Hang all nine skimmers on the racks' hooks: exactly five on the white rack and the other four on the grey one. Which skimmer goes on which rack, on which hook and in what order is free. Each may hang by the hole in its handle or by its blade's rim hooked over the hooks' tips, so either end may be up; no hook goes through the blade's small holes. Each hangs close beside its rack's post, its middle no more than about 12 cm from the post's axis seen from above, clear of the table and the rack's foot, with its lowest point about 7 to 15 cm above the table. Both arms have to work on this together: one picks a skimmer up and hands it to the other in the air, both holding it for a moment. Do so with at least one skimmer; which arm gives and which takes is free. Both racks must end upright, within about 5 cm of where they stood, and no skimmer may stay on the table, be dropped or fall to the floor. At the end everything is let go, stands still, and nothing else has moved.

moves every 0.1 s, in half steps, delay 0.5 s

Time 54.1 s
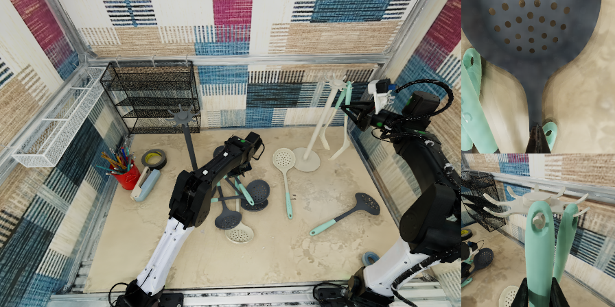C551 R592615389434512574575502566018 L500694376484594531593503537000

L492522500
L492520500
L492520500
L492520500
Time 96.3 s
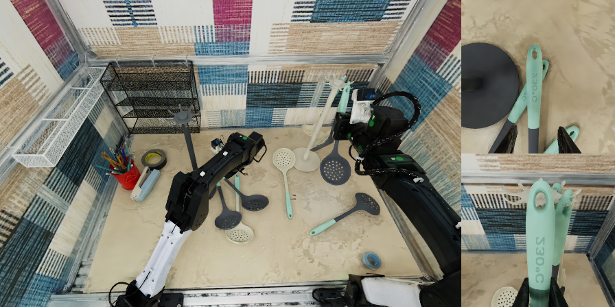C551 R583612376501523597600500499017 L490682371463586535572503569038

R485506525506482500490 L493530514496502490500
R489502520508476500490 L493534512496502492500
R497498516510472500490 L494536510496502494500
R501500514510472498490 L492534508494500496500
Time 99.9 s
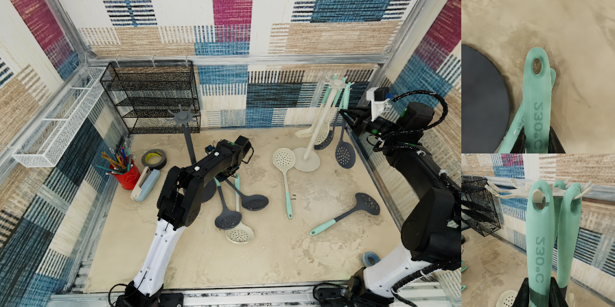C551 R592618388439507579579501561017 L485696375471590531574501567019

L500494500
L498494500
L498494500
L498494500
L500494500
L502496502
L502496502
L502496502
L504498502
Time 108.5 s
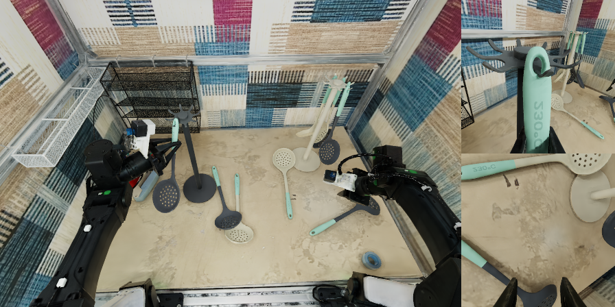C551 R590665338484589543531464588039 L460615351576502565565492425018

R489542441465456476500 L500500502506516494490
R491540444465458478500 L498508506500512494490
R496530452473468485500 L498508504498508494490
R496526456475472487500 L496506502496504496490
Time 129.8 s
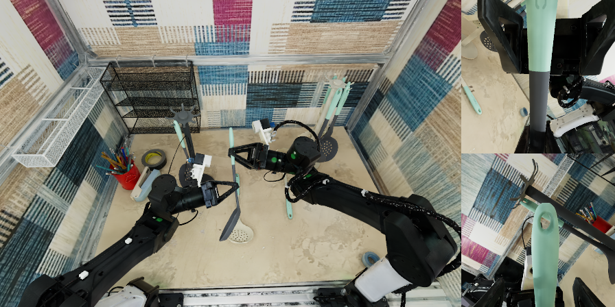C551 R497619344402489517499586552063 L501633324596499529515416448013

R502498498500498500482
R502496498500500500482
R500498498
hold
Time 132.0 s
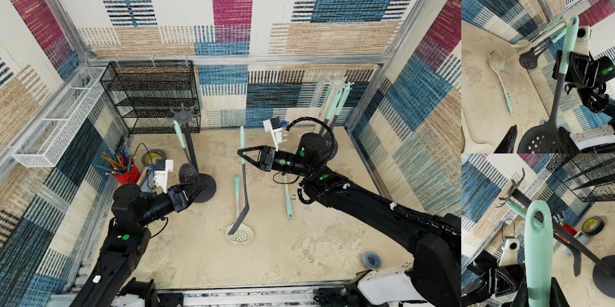C551 R502618345406504533526573563018 L476635326582509557538418458039

R467490513546516446490 L462492506499480518500
R451492518540510460490 L476492503501488512500
R451530532523506471490 L486498503500494508500
R454558540511504478490 L492496504
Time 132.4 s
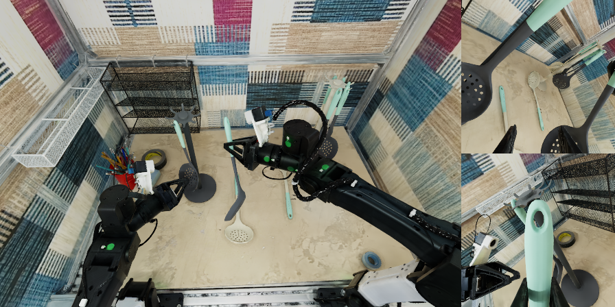C551 R494608343414518547550540577018 L462635330559521578562427473040

R474556535503504486490 L494494504
R487532523500504494490 L496492504
R497504512 L496492504
R502490508 L498494502
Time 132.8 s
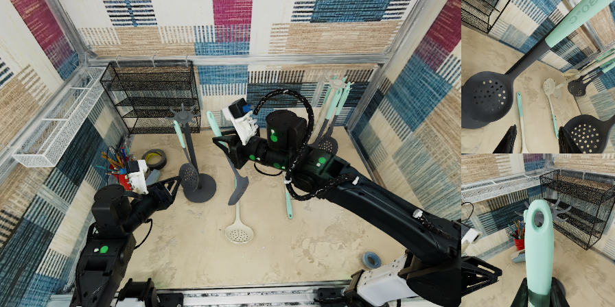C551 R487601342420523556559508581018 L457634331549526583570432479040

R500492506
R500490506
R500492506
R500492506
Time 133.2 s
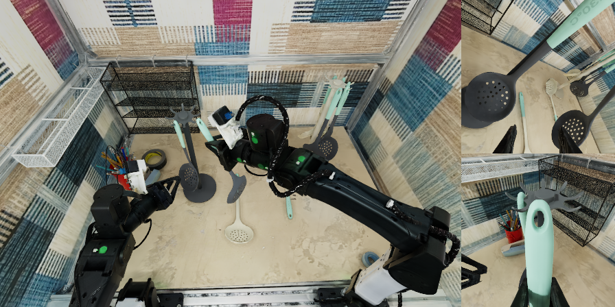C551 R483609346423530557560501580018 L456634331548526584572434479040

R500492504
R500496504
R498498502
hold
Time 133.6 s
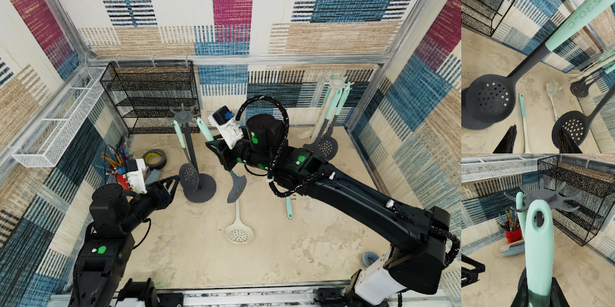C551 R483609346424530557560501580018 L456633331548526584572434479040

hold
hold
R494506506494502506490
R490510510485504513490
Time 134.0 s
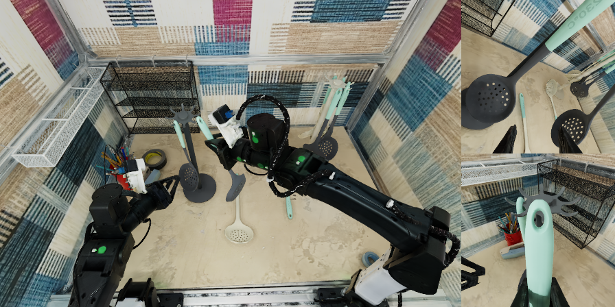C551 R482608346423528558560501580018 L456633331548526584572434479040

R483516513485504511490
R481522513490502508490
R481524513494500504490
R483518513
R483518511
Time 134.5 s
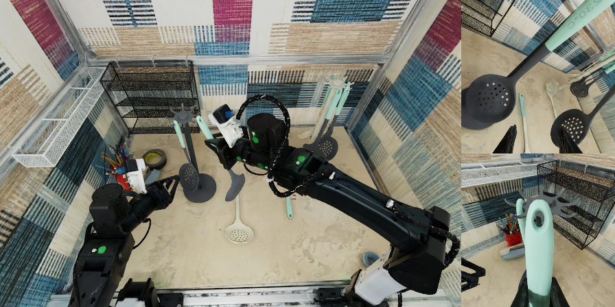C551 R482608346423527558561502580018 L456633331548526584572434479040

R484520509
R483514515500502502490
R485510519500506502490
R487504517504512504490
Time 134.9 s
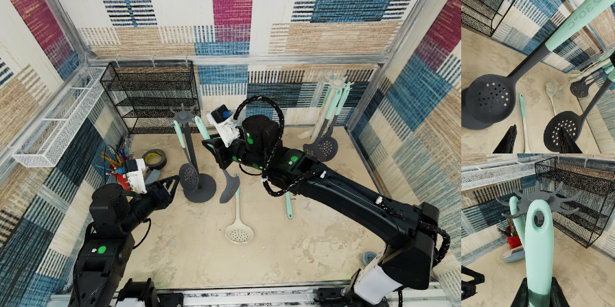C551 R480611348423527558562507578018 L456633331548526584572434479040

R491498514506520506490
R494496510510524506490
R492500502510524506490
R490500502512524509490
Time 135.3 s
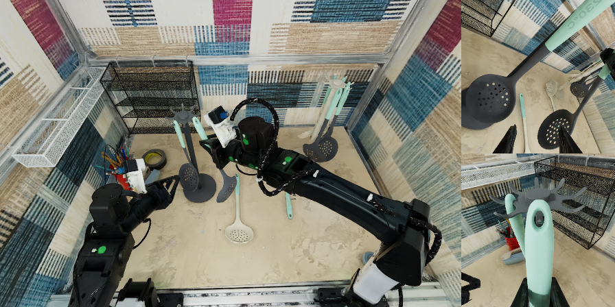C551 R478613350423527558562508578018 L456633331548526584572434479040

R492500502512526509490
R492500502514526509490
R492500502514526509490
R494500502514526509490
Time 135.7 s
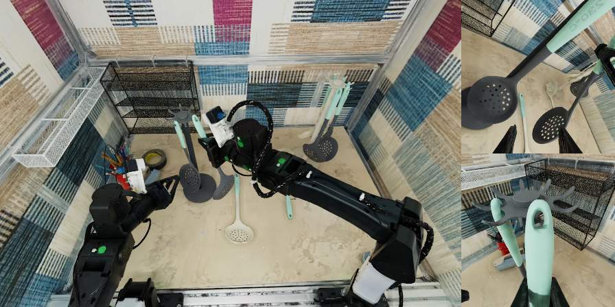C551 R477613353428524565568506573018 L456633331548526584572434479040

R494500504516526509490
R494500504516526509490
R496500504518526507490
R494504500514520505490
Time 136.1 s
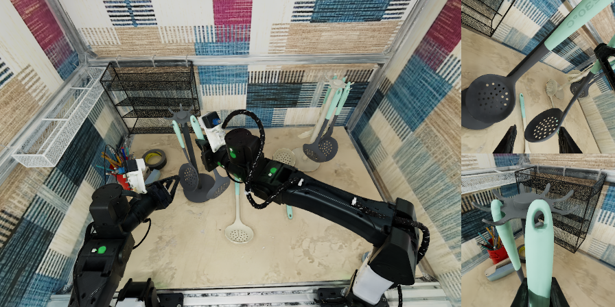C551 R475613352436519574576503565018 L456633331548526584572434479040

R494506498512514501490
R492510496508510498490
R490514494506506496490
R488516493504504496490
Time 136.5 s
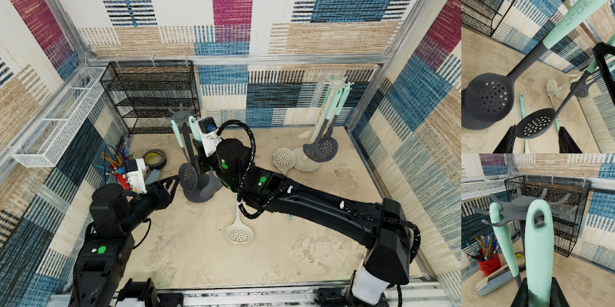C551 R473613352444512582583503556018 L456633331548526584572434479040

R490516494
R492514496
R494514496
R494514496
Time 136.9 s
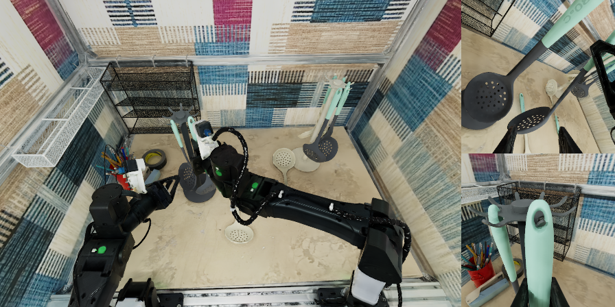C551 R472614352451507587587501549018 L456633331548526584572434479040

R492514496
R494512496
R494512496
R496512496
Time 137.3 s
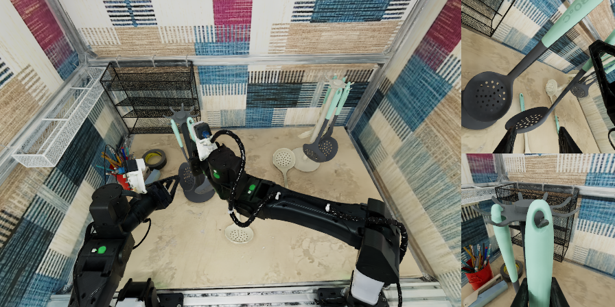C551 R471614352452506588588501548018 L456633331548526584572434479040

R498512498
R500510500
R500506500
R500504500
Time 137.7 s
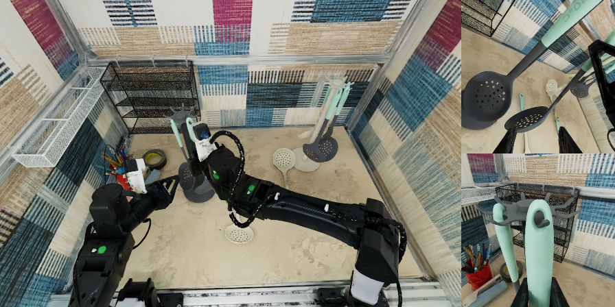C551 R471614352452505588588500548018 L456633331548526584572434479040

hold
hold
R500504500
hold
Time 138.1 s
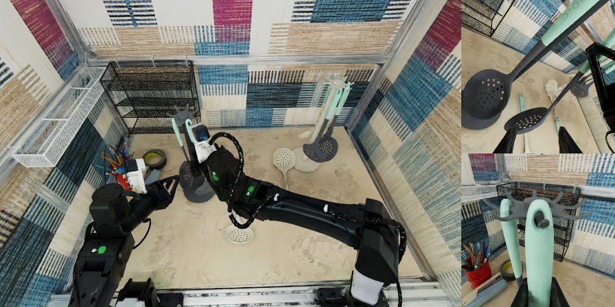C551 R471615351452505587588499548018 L456633331548526584572434479040

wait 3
R500500500500500500515
R500500500500500500515
R511498488500502500513
R521496477500504500500
R536512450494502494500
R553510430492500490500
R585522440483502481500
R604542461473504475500
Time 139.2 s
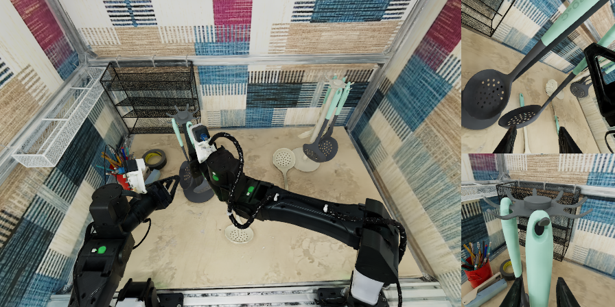C551 R471615351452506587588499548032 L456633331548526584572434479040

R620572495461508468500
R625600516454512462500
R631616526446514462500
R629620516441514465500
